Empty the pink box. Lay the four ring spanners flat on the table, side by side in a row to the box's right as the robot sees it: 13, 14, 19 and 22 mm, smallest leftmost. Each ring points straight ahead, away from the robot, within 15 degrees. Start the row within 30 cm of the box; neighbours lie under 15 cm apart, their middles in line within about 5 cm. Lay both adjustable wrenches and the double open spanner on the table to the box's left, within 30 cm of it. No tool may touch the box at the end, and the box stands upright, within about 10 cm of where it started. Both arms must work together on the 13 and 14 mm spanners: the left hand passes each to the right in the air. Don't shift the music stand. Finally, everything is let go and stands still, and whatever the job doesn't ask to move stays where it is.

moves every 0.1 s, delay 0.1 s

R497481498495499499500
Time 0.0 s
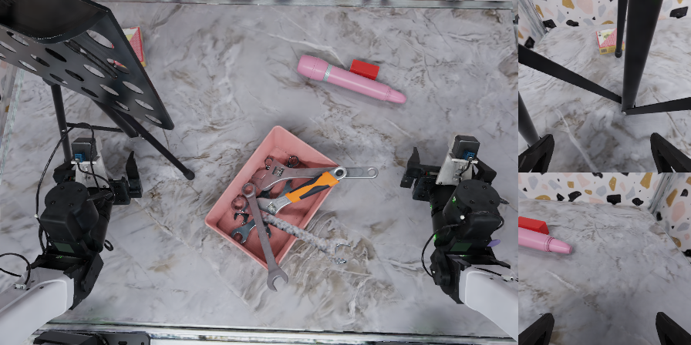C575 R587673306518542589598488485093 L427675304492544590599511504093

R494462496490498498500
R485437493484496497490
R477429488478494496490
R466449472466494494486
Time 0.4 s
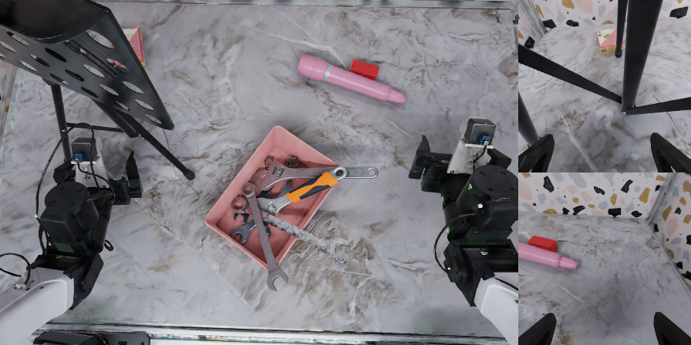C575 R582650309515543589599488490084 L427675304492544590599511504093

R461472458458495492492
R454491446455496490488
R452497440456497489492
R450505438459499489490
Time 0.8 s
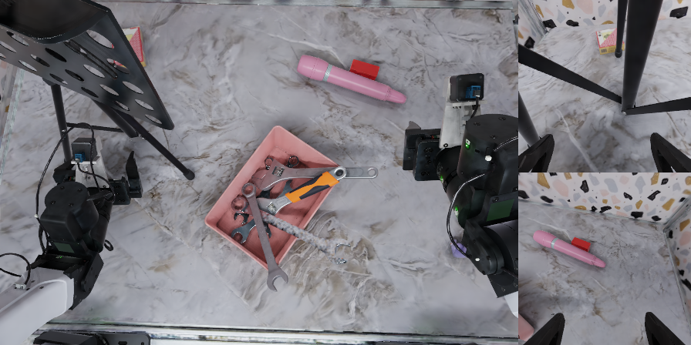C575 R562634302506568573598483507069 L427675304492544590599511504093

R451508438463501488494
R452510439467503488491
R453508441471503488493
R453506444476503493490
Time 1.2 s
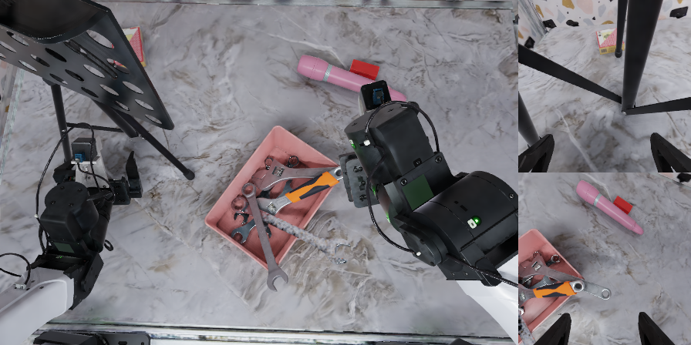C575 R537635288506588548596482521058 L427675304492544590599511504093

R452504447481503497494
R450507449483501502490
R446510451484499506493
R447520456481498505490
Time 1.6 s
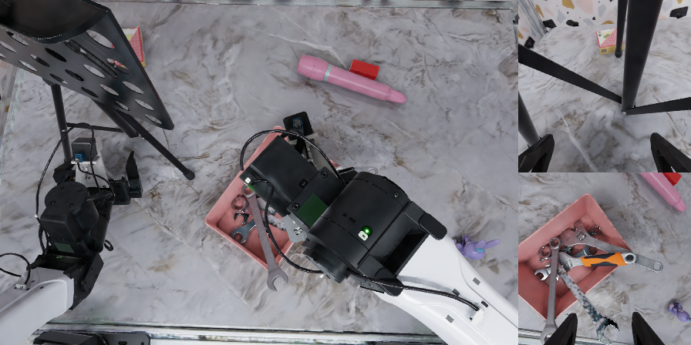C575 R516637274502594533595488528045 L427675304492544590599511504093

R448528460479497503493
R464535471481498498494
R479538477483498494500
R493531485487499492500
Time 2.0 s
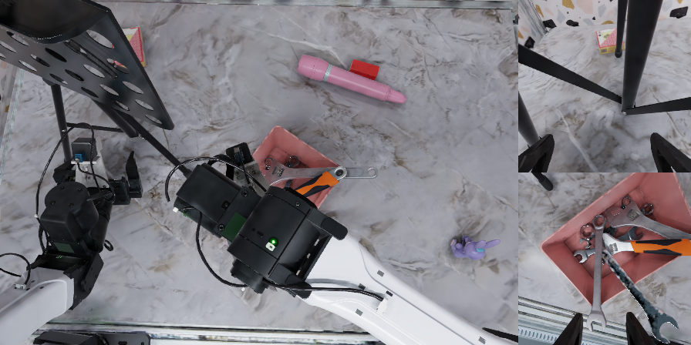C575 R501648266499599516594495534038 L427675304492544590599511504093

R499525491491500492500
R502514493495500494500
R504506494497500496500
R504501495498500497500
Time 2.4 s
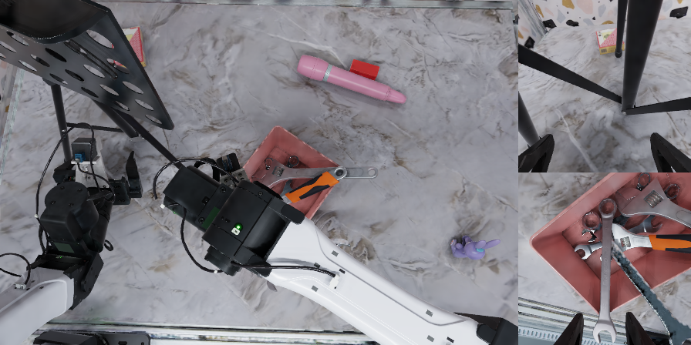C575 R500654265503600509594494535038 L427675304492544590599511504093

R505500495498500497500
R505500495498500497500
R505500495499500497500
R505500496499500497500
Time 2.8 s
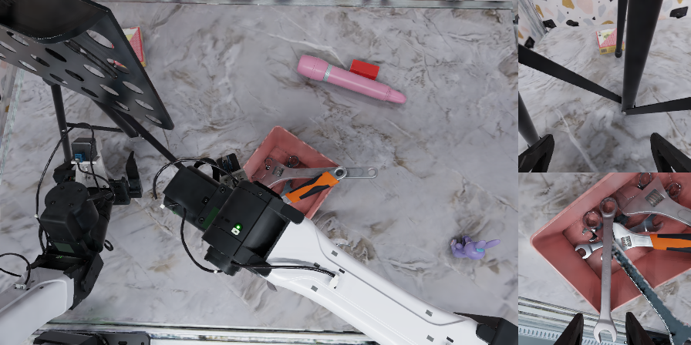C575 R500654265503600509594494535038 L427675304492544590599511504093

R504500497499501497500
R504500498
hold
hold
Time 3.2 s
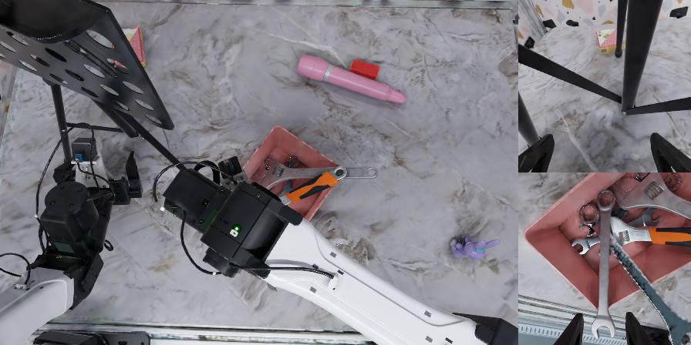C575 R501654263505600507594493534038 L427675304492544590599511504093

hold
R498500502
hold
hold
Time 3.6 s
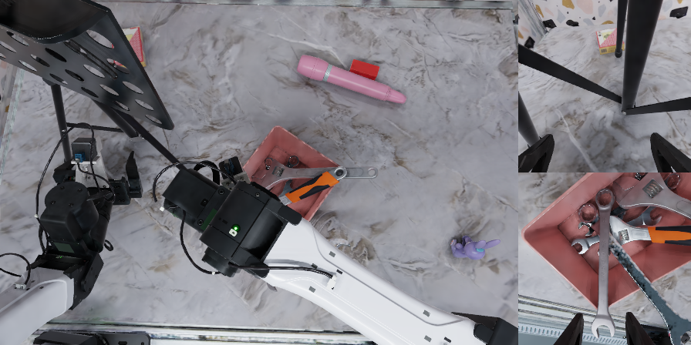C575 R501654263505600507594493534038 L427675304492544589599511504093

hold
hold
R501516501499499496500
R501533502498499493500
R501546502497499490493
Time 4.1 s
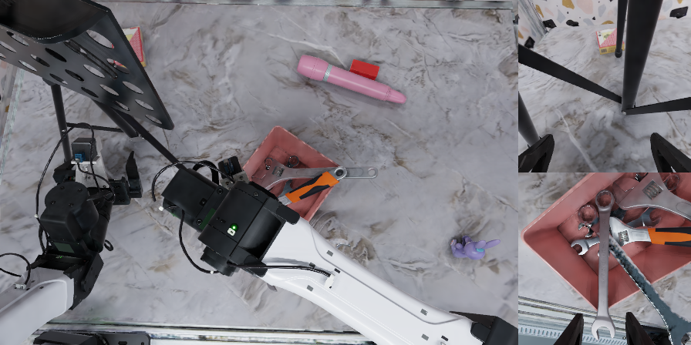C575 R501656264508599507593490534038 L427675304492544589599511504093

R502551502496499490493
R501541503498499494500
R501530503
R501520503
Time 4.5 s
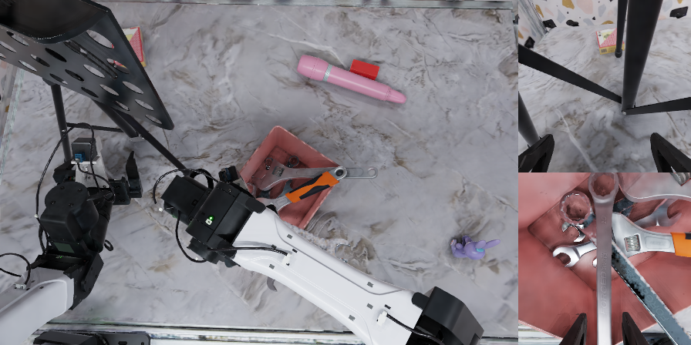C575 R502670264517598502592483535031 L427675304492544589599511504093

R501517504
R501511503
R501507503
R501505501
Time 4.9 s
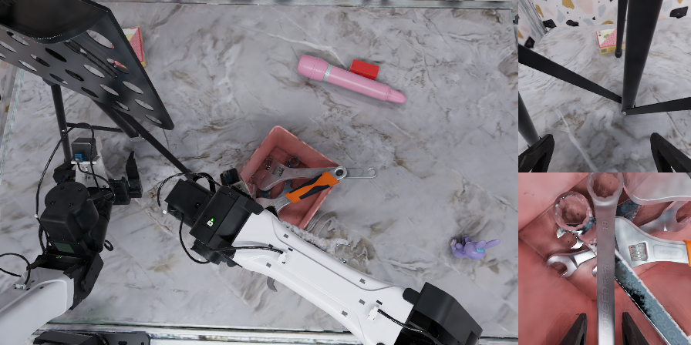C575 R502673264517598504592482535031 L427675304492544589599511504093

R502505500
R502505500
R502504499
R501503498
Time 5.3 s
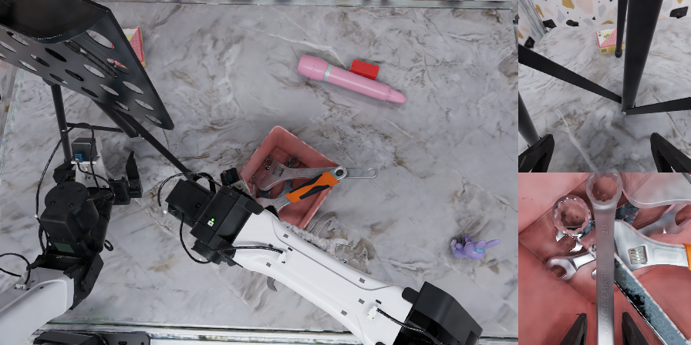C575 R502674265518598505592482535031 L427675304492544589599511504093

R500502498
R499500498
R499499498
R499499498
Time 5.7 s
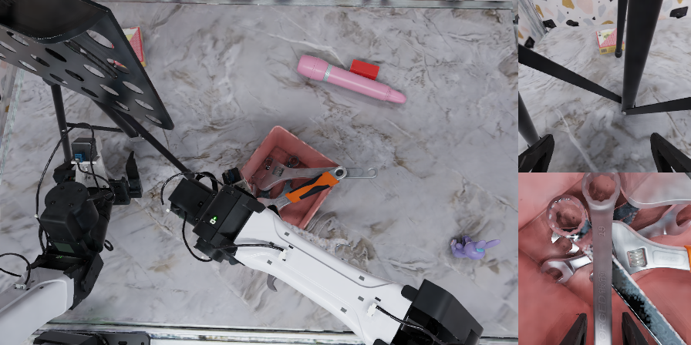C575 R503675265518598504592482535031 L427675304492544589599511504093

R499498498
R500498499
R500498499
R500499499
R500499499
hold
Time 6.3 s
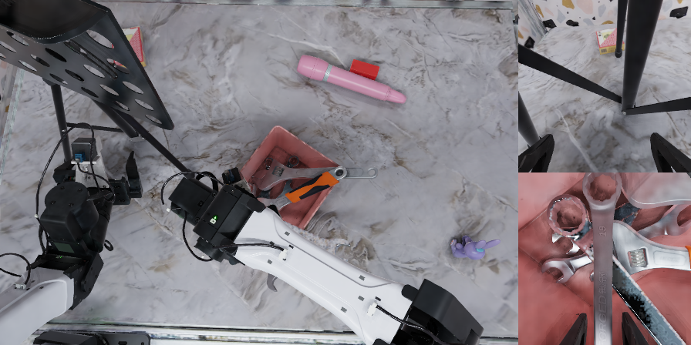C575 R503675265517598504592483536031 L427675304492544589599511504093

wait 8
R500499499500500500470
R500499499500500500470
R500499502501500499484
R500499502502500499484
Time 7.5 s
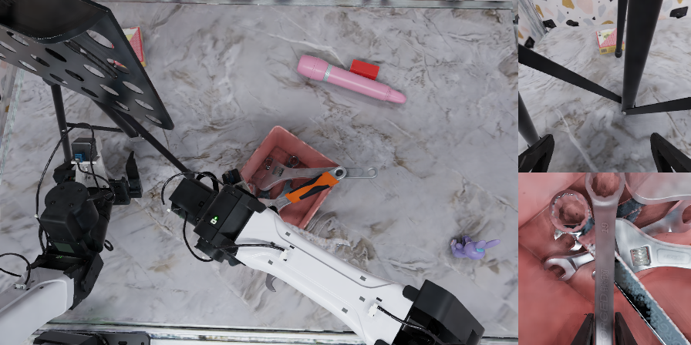C575 R502675264516599502592484536018 L427675304492544589599511504093

R500499502502500499483
R502485499502500500490
R504472498502500501490
R509450493507501508490
R512430491512503515490
